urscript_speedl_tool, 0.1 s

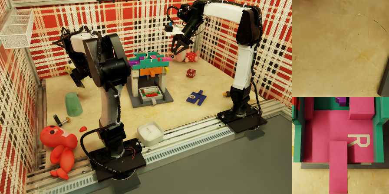R 145 392 963, -54 83 -14, -26 0 97, 34. L -246 462 788, 7 89 46, 80 -33 50, 87. Camera 640, 0 58 82, 100 0 0

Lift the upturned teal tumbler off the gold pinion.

speedl(in_tool([0.000, 0.000, 0.000, 0.00, 0.00, 0.00]), a=5) # right
rq_move(161) # right
speedl(in_tool([0.020, -0.093, 0.007, 0.28, -0.11, 0.11]), a=5) # left
rq_move(10) # left
